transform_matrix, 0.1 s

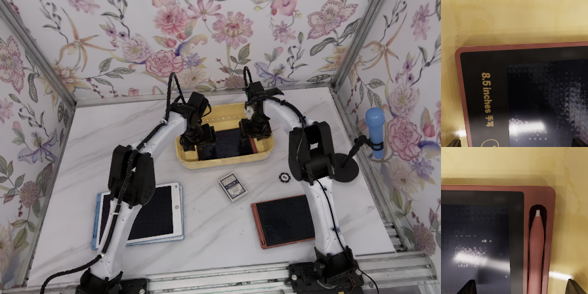R 486 -157 23, 10 17 -98, 7 -98 -17, 59. L 470 21 27, 16 -22 -96, 8 -97 24, 75. Camera -84 -14 847, 55 -3 -84, -8 -100 -2
right matrix: 0.992 0.072 0.099 0.486 0.055 -0.983 0.173 -0.157 0.110 -0.166 -0.980 0.023; gripper: 0.059
left matrix: 0.983 0.085 0.161 0.470 0.120 -0.967 -0.225 0.021 0.137 0.240 -0.961 0.027; gripper: 0.075

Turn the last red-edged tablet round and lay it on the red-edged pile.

right matrix: 0.991 0.095 0.094 0.485 0.075 -0.977 0.201 -0.134 0.111 -0.192 -0.975 0.023; gripper: 0.060
left matrix: 0.985 0.060 0.162 0.467 0.104 -0.954 -0.281 -0.003 0.138 0.294 -0.946 0.032; gripper: 0.076
